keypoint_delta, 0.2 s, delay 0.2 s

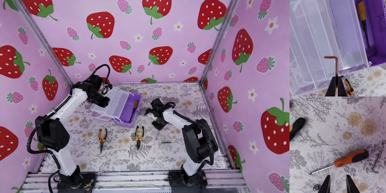R 67 829 423, -6 98 19, 70 -10 71, 27. L -275 722 524, 18 95 27, 86 -2 -51, 4. Camera 900, -3 78 63, 100 3 0

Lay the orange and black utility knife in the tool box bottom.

R500500503496497524520494511 L489520526497497517503496510
